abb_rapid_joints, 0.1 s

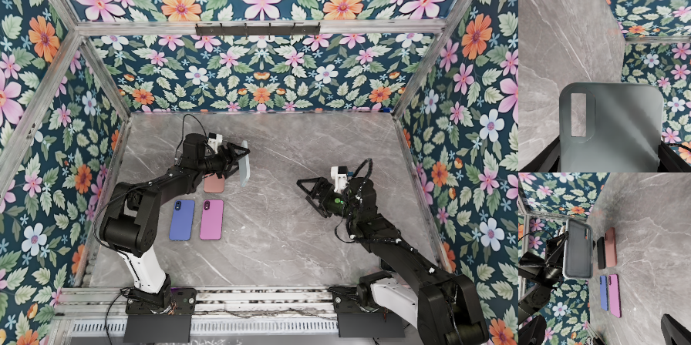R joints 16 61 25 13 -34 64, 285 -129 173, 57 74 -35, -6 -39 -92, 95. L joints -15 104 58 17 43 -65, 422 67 149, 42 -83 -37, 10 -36 93, 75. Camera -121 10 970, 51 0 -86, -1 -100 -1
T_ROB_R: MoveAbsJ [15.8,61.4,24.5,13.1,-34.4,64.4], vmax, fine, tool0;
T_ROB_R: g_MoveTo 94.5;
T_ROB_L: MoveAbsJ [-15.3,104.4,58.0,17.3,43.3,-64.8], vmax, fine, tool0;
T_ROB_L: g_MoveTo 75.0;

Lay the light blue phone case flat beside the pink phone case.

T_ROB_R: MoveAbsJ [10.0,56.4,26.4,-9.2,-37.0,51.7], vmax, fine, tool0;
T_ROB_R: g_MoveTo 94.9;
T_ROB_L: MoveAbsJ [-16.6,105.6,63.1,5.7,35.2,-57.9], vmax, fine, tool0;
T_ROB_L: g_MoveTo 58.3;
